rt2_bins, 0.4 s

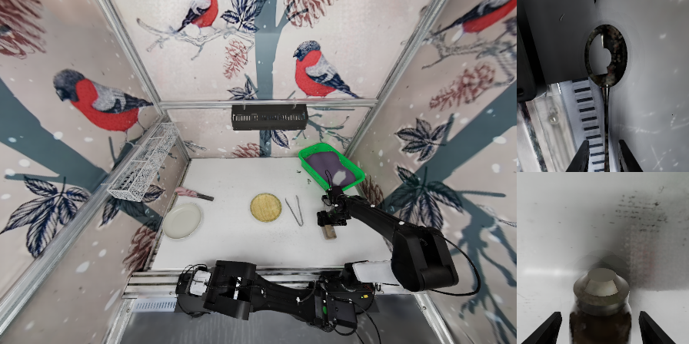R 239 -282 39, 8 0 -100, 4 -100 1, 75. L -80 -148 33, -5 -26 -96, -98 19 0, 29. Camera -52 63 795, 64 0 -77, -1 -100 -1

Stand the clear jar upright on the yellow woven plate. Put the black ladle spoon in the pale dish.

0 137 129 128 125 173 126 50 129 128 122 128 128 128 177
